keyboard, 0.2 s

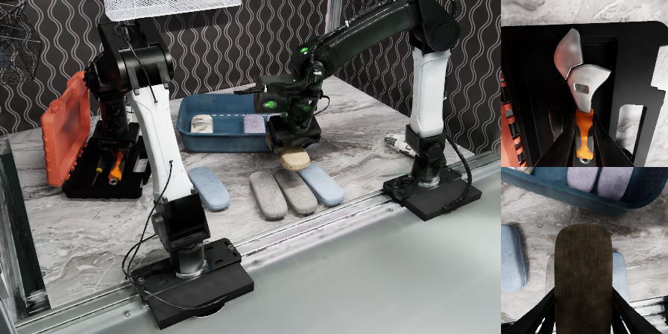R 93 561 932, -12 93 36, 95 0 32, 61. L -320 635 1012, -8 97 22, 100 7 2, 23. Camera 667, 1 55 84, 100 -1 0

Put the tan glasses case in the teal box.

R> a3 r8 w3 x41 L> a1 f1 k1 x23
